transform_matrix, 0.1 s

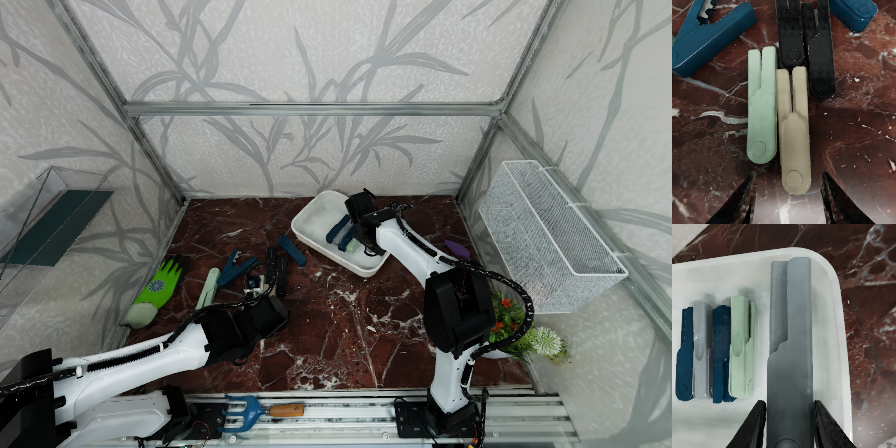R 443 -185 123, 48 -21 -85, -60 -78 -15, 31. L 226 142 81, 60 7 -80, 8 -100 -3, 46. Camera -47 -60 795, 64 0 -77, -1 -100 0
right matrix: 0.637 -0.601 0.482 0.443 -0.584 -0.785 -0.207 -0.185 0.503 -0.150 -0.851 0.123; gripper: 0.031
left matrix: 0.798 0.077 0.598 0.226 0.043 -0.997 0.071 0.142 0.601 -0.031 -0.798 0.081; gripper: 0.046

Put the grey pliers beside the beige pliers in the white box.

right matrix: 0.663 -0.575 0.480 0.450 -0.570 -0.803 -0.175 -0.180 0.486 -0.158 -0.860 0.101; gripper: 0.021
left matrix: 0.774 0.102 0.625 0.232 0.074 -0.995 0.071 0.135 0.629 -0.009 -0.777 0.091; gripper: 0.045
